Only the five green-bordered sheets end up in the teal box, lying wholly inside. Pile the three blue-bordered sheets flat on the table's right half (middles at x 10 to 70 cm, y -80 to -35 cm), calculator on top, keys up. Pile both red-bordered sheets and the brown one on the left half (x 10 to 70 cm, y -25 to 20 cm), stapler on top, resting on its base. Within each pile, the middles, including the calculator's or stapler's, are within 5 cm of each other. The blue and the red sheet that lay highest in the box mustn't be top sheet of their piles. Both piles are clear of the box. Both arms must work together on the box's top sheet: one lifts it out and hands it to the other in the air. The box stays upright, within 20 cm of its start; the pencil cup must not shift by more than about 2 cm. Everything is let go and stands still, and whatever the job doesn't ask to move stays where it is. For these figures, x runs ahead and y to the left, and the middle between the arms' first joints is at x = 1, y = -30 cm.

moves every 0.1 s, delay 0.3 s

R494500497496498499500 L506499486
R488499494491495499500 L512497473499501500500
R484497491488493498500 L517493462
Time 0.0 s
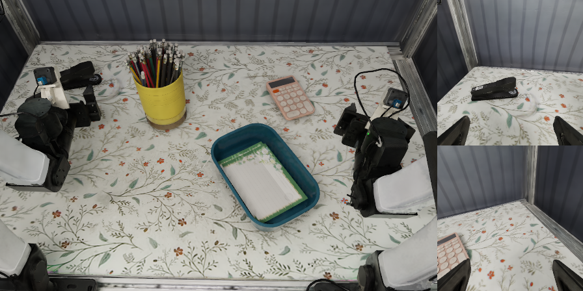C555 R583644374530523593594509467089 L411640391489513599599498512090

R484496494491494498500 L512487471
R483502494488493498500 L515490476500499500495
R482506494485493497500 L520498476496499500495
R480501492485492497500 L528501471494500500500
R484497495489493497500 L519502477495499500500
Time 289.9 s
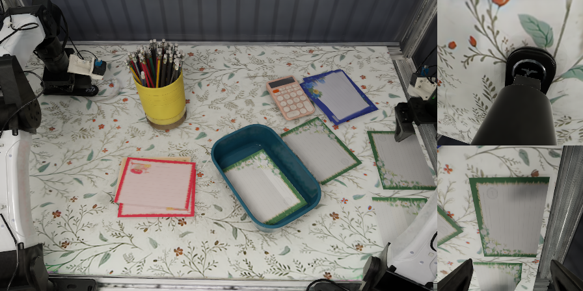C555 R607656365497600496600503498085 L395673421489598517510518402030

L501492511506500501500
L501502507
L501504505
L501504502
L501504500
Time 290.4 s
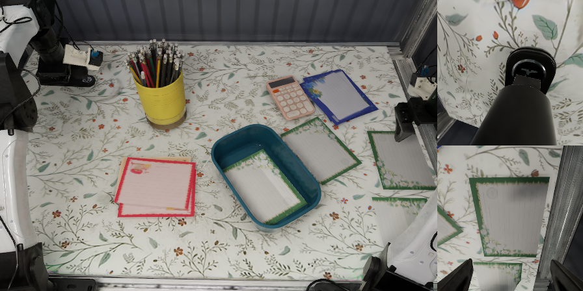C555 R607656365497600496600503498085 L394666423488596524510525404030

L501504499
L500504499
L500503499
L500502499
L500502499
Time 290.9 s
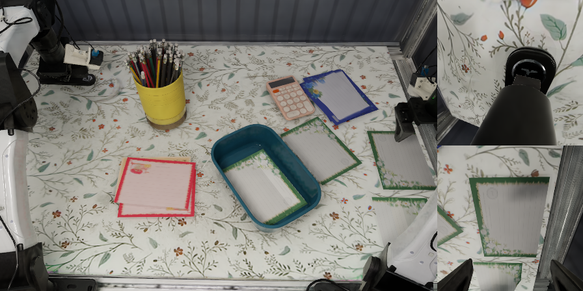C555 R607656365497600496600503498085 L394666424488596525510526404030

L500502499
L500502499
L500502499
L500502499
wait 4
R500511500 L500502484
R500522500 L500501469499501500500
R499532499 L500496458
R498530498 L498481476505502501500
R499531500 L494473486510502502500
R500531501 L492477483510501502500
R499535501 L494486468506502501500
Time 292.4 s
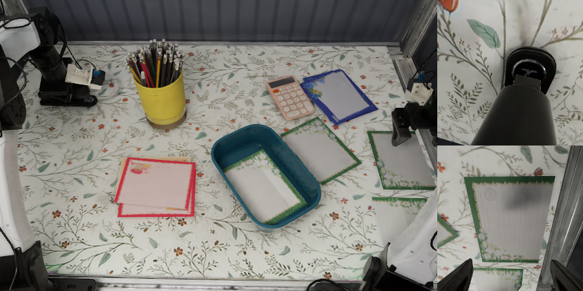C555 R607661365497600495600503498085 L396673410490598515510516402030

R499530500 L494489473504502500500
R500520501 L495489475505502500500
R500511501 L496489475506502500500
R500507499 L497490465504502500500
R499507496 L497489473504502500500
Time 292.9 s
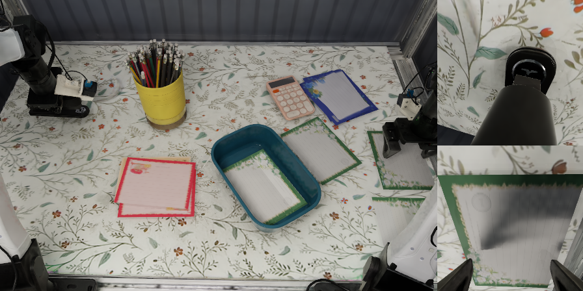C555 R607672365497600494600503499085 L395669397489598518509519402030

R498508495 L501490476504502500500
R498508495 L507492474504503500500
R498508495 L512494465503503500500
R498508494 L510494472502502500500
R497509493 L517493479503503500500
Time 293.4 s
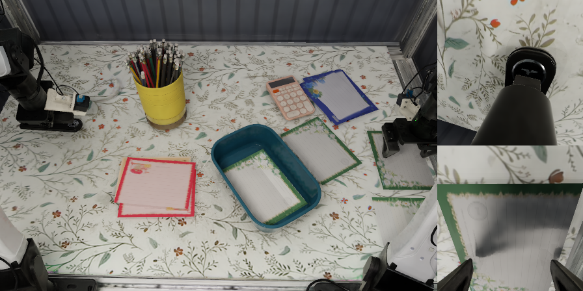C555 R607673366498600496600502499085 L395667384489597520508521402030

R497510492497501501500 L525495483503503500500
R496511491497501501500 L534497477501503500500
R497509492497501501500 L528497481
R497507493 L528497485
R498506494 L530498486
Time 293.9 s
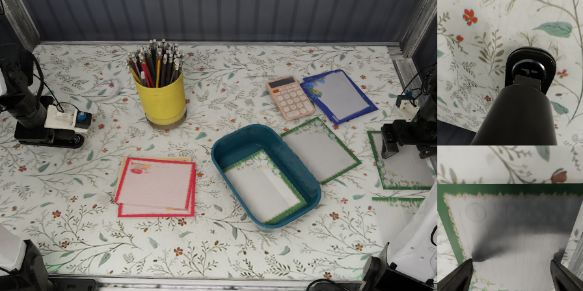C555 R607675366498600496600502499085 L401666371490597521505521402030

R498506494 L536500483
R498505494 L530499487500499500500
R498505494 L529499486
R498504495 L530499484499497500500
R498503495 L535500481498497501500
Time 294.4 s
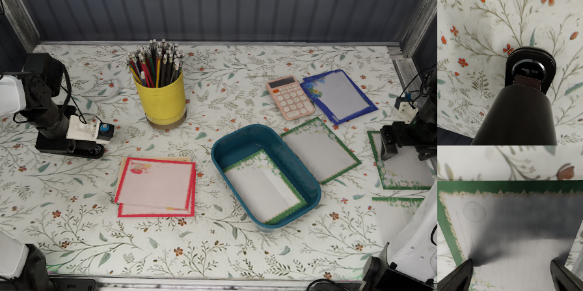C555 R607676366497600495600503498085 L415665365491597522501522402030

R498503495 L530500483498498500500
R498503496 L528501483498497501500
R498503496 L528501482498496501500
R498503496 L533500480498496502500
R499503496 L528500483498497501500
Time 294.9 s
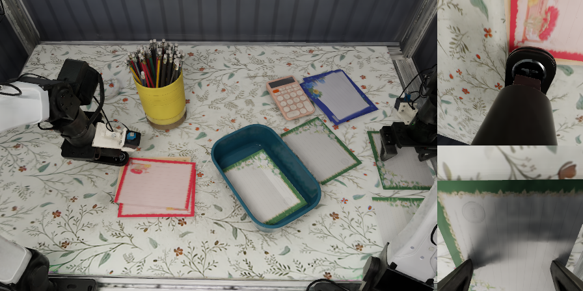C555 R607676366497600495600503498085 L430665360493597522499522402030

R498503496 L526500483498496501500
R498503496 L527499484499496501500
R498503496 L532499484499496502500
R498503496 L528498487499497501500
R499503496 L528500490499496502500
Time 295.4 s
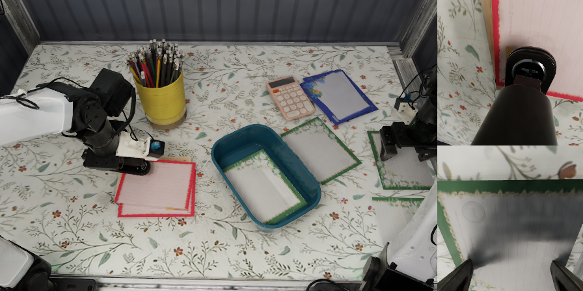C555 R607676366497600495600503498085 L443665354493598521499521402030

R499503496 L529502490499496502500
R498503496 L534505488499497503500
R498503496 L528504489499497502500
R499503496 L517516494499496502500
R499503496 L508528498499496503500
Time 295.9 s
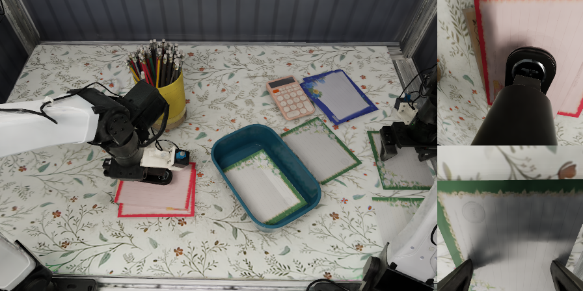C555 R607676366497600495600503498085 L457665347493598520498520402030

R498503496 L503529500500496503500
R498503496 L500525500500498503500
R499503496 L499514501
R499503496 L498508502
R499503496 L498507501501499502514
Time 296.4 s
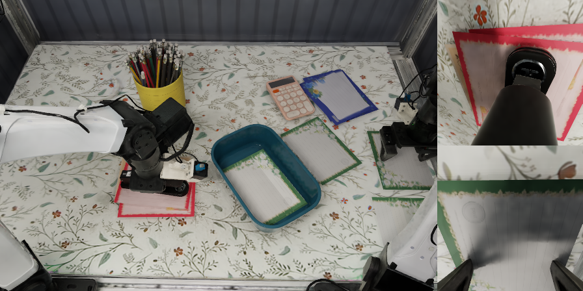C555 R607676366497600495600503498085 L464671344492598518500518402030

R498503496 L496507500500499503500
R499503496 L495508499499499503496
R499503496 L495508497499500504490
R499503496 L495508496498500504495
R498503496 L495507496498500503500
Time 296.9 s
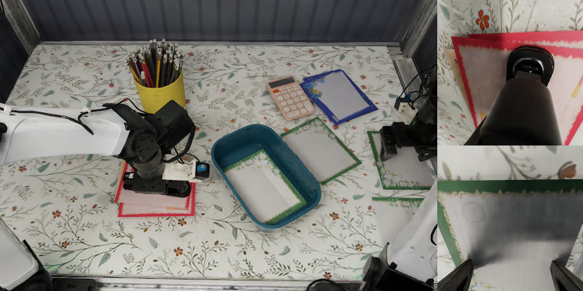C555 R607676366497600495600503498085 L465672345493598520501520402040

R498503496 L497505497
R499503496 L498502498
R498503496 L498502498499500501516
R499503496 L498502498499500501516
R498503496 L498503496498500501509
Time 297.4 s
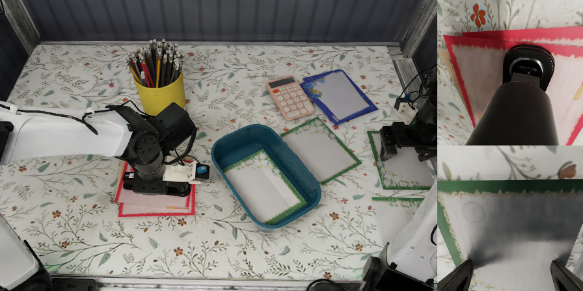C555 R607676366497600495600503498085 L465673345491598520500520402032

R499503496 L498504493496500501500
R499503496 L498504493496500500500
R498503496 L498504493496500500500
R499503496 L498504493496500500518
R499503496 L498503493496500501518
R498503496 L497505492496500501510
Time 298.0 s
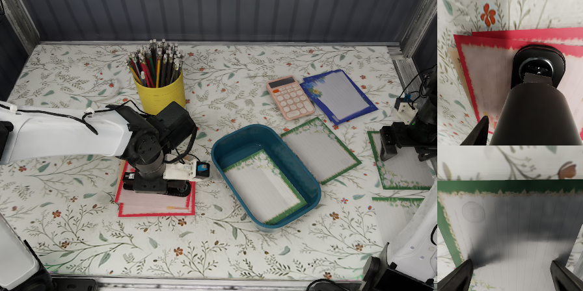C555 R607676366497600495600503498085 L465673346491597523501523403047

R498503496 L496506491496500501500
R498503496 L496506491496501501500
R499503496 L496506492496501501500
R499503496 L491492492496501501500
R498503496 L488480492496501501500
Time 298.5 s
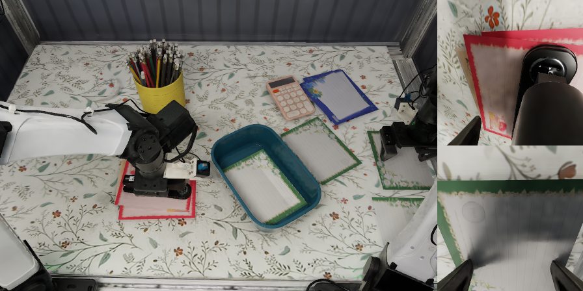C555 R607676366497600495600503498085 L465672347491597524501524403064

R498503496 L486474492496501501500
R499503496 L488466499
R499503496 L493462507504500498500
R498503496 L498462512506501497500
R498503496 L500465513506501496500
R499503496 L499469513506501496500
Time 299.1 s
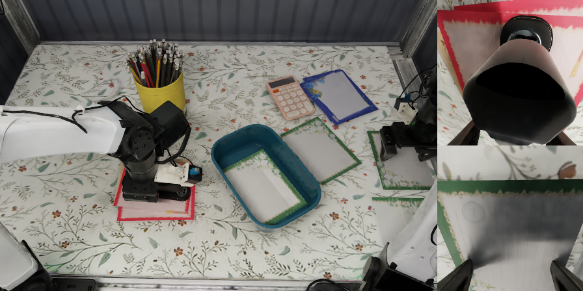C555 R607676366497600495600503498085 L460669341487598514500514401065

R498503496 L500472513506501496500
R498503496 L501472513507501496500
R499503496 L502472514507501496500
R499503496 L502471514508500496500
R498503496 L503473515508500496500
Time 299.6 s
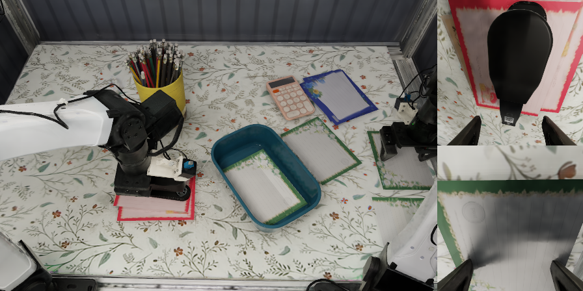C555 R607676366497600495600503498085 L458664341487598513500513401065

R499503496 L503476514508500496500
R499503496 L504478515508500496500
R498503496 L504479515508500496500
R498503496 L504479515508500496500
R499503496 L505479516508500495500
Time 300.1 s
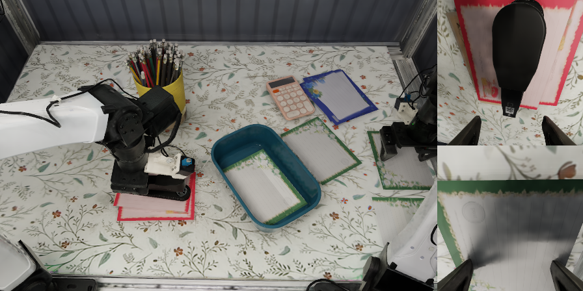C555 R607676366497600495600503498085 L457662340487598513500513401065

R499503496 L504483514508501496500
R499503496 L503490509505501498500
R498503496 L502497504
R499503496 L501500504
R499503496 L501501503
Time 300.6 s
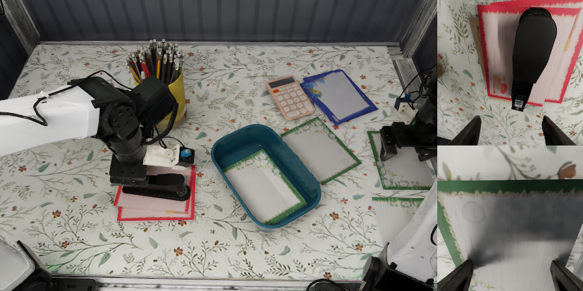C555 R607676366497600495600503498085 L458657343491598518500518402065

R498503496 L501501503
R499503496 L501501502
R499503496
R498503496
R498503496
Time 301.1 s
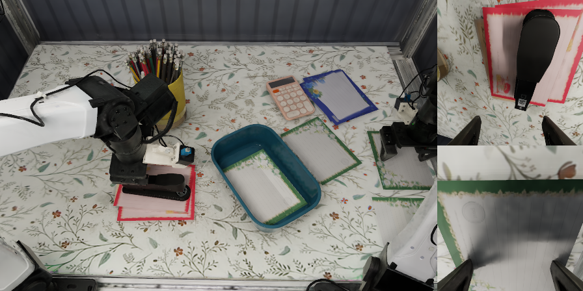C555 R607676366497600495600503498085 L458656344491598519500519402065

R499503496
R497508487494500502500
R495513479490500502500
R494513474489501503500
R494513468488501503500
R493513465488501503500
R493513463488500503500
R494513465489500504492
R494512466490500504492
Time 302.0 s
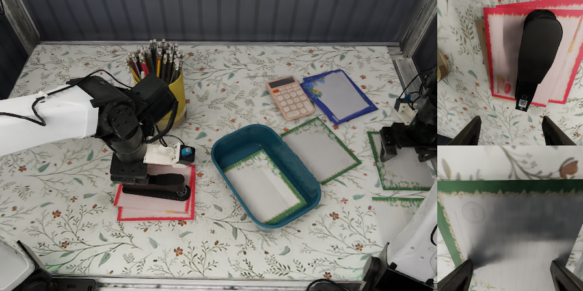C555 R606676364498600495600502498085 L458656344491598520500520402065

R495512468490500504480
R495513471491499503484
R497513481494499503476
R498513491497499502484
R500511497499499502476
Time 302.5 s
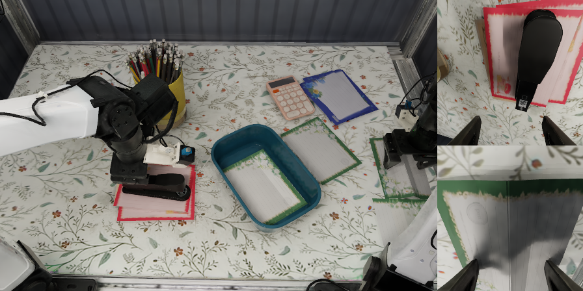C555 R605676359497600493600503497068 L458656344491598520500520402065

R501509501500498501484
R501508500500498501476
R502506500500499500483
R502506500500499500478
R503505500500499500487
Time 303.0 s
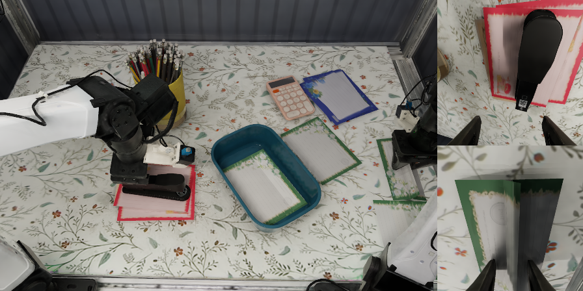C555 R605675359497600493600503497031 L458656344491598520500520402065

R503505500500499501489
R503506499499499500494
R503505499499499500495
R503504499499499500495
R504485501
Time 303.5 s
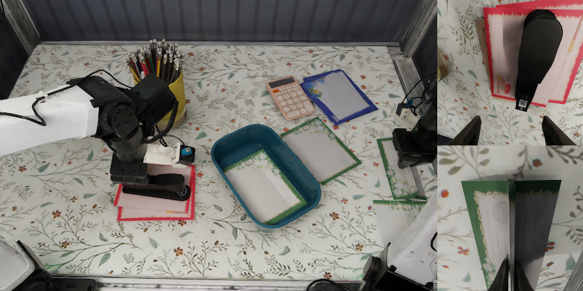C555 R605674359497600495600503497006 L458656344491598520500520402065

R505466503500498499495
R506445504
R506429504
R504441499
R502459495
R500478491
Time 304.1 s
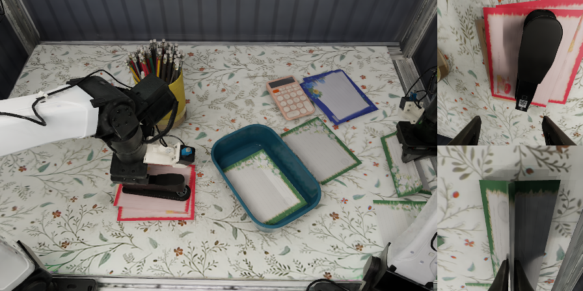C555 R606668361496600494600504497006 L458656344491598520500520402065

R501486494
R503486498
R504486500503499498495
R504486502503499498495
R504488503504499498495
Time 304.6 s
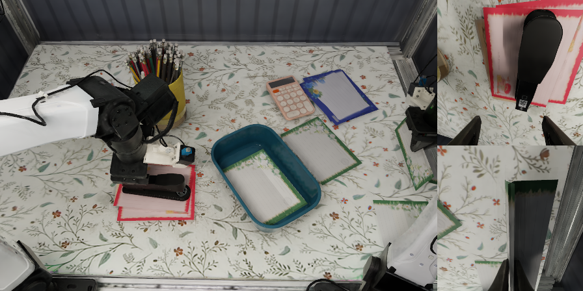C555 R606659360496600493600504498006 L458656344491598520500520402065

R503492503503500499495
R502497501
hold
hold
hold
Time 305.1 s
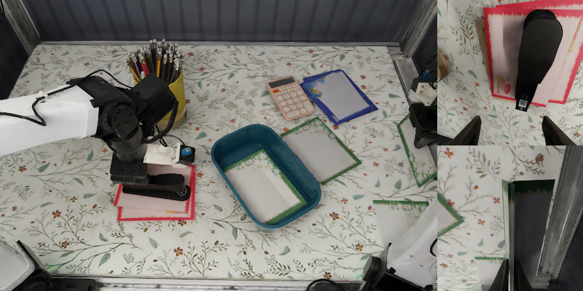C555 R606655360497600495600503499006 L458656344491598520500520402065

hold
hold
hold
hold
hold
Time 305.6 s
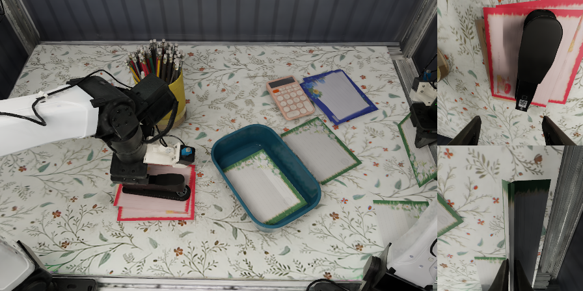C555 R607655361497600495600502499006 L458656344491598520500520402065

hold
hold
hold
hold
hold
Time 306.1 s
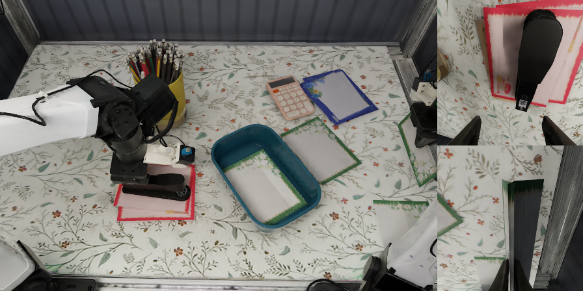C555 R607655361498600496600502499006 L458656344491598520500520402065

hold
hold
hold
hold
hold
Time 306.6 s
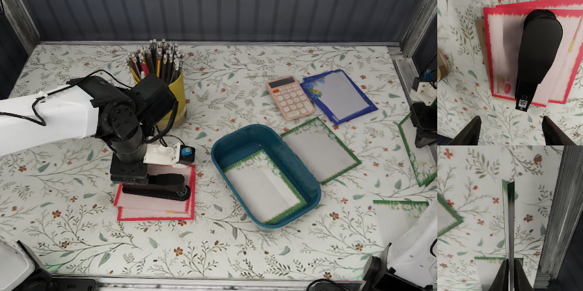C555 R607655361497600496600502499006 L458656344491598520500520402065

hold
hold
hold
hold
R486497497499497500495 L495490500499498498505
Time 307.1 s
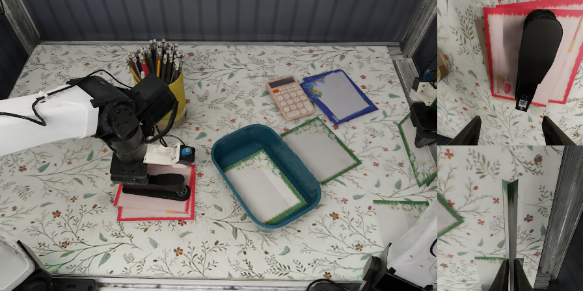C555 R606655361497600496600503499006 L458656344491598520500520402065

R471493494499494500495 L490481500499496496505
R460490490500493500495 L485473500498495495500
R466490489500494499495 L487476498499496496500
R467487487500495499495 L483481496498495494506
R466487486500495499495 L478488494496493492506
R459488482498494500495 L471490494495490490500
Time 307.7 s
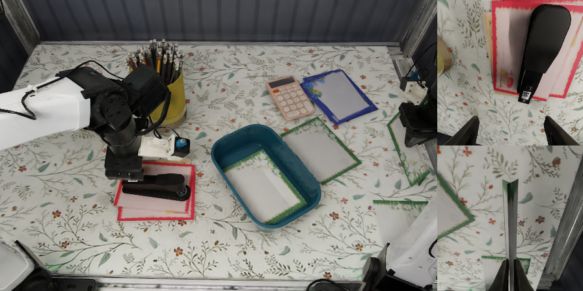C555 R599654361497600495600503505006 L456652346492598519504519402069

R467490484498495500495 L479492494497494492500
R469490484498496500495 L481495491496495491505
R467491483498496500495 L479497490495494490505
R459489481498494499495 L472496491494491489500
R468490484499495499495 L481497491495494491500
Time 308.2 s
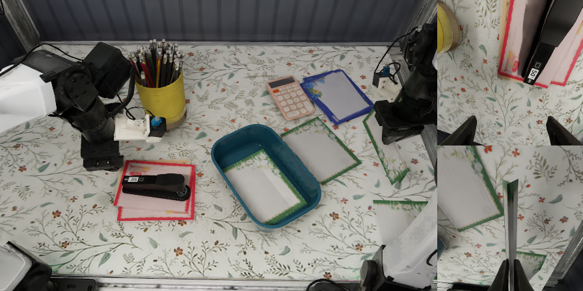C555 R586649359498600497599502514006 L448646347499599516517516403075

R470490483499496499495 L484496490495496491505
R469492482498497499495 L483496490495495489505
R462491480498495499495 L476493492495492488500
R471493483498496499495 L484493493497495490500
R473494483498497499495 L487492493498496490506
